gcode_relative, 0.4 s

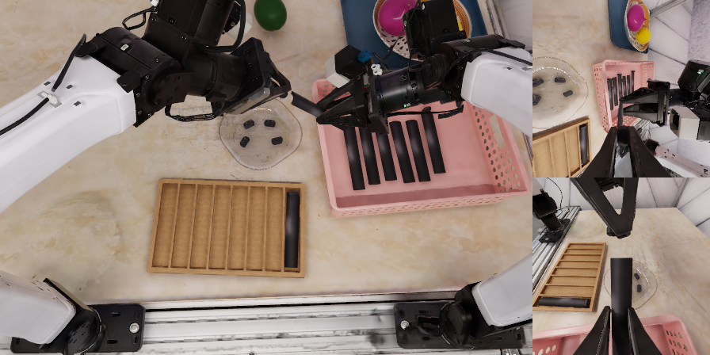R 322 -89 149, 0 86 -51, 100 -1 -1, 20. L 323 -11 212, 27 -71 -65, 1 -68 74, 11. Camera -5 16 710, 36 -2 -93, -1 -100 1

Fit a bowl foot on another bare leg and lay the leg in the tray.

T1 G91 G1 X0.2 Y-0.2 Z-0.3 A0.0 B0.0 C0.0 S0.0
T2 G91 G1 X0.3 Y0.1 Z0.8 A0.0 B0.0 C0.0 S0.0
